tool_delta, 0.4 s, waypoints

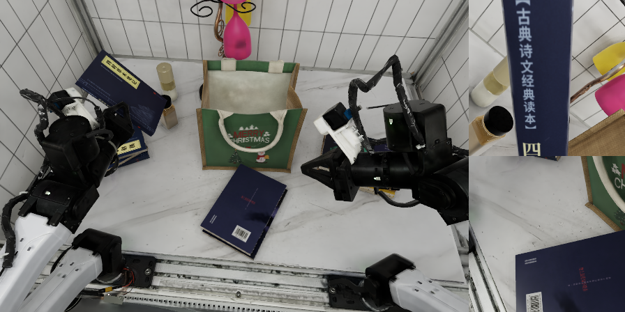R 138 476 282, -77 55 33, 55 31 77, 0. L -241 487 435, 8 18 98, 72 -69 6, 14. Camera 742, 0 84 55, 100 -1 0

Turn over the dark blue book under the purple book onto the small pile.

R463513502493469464501 L494405513537521421486
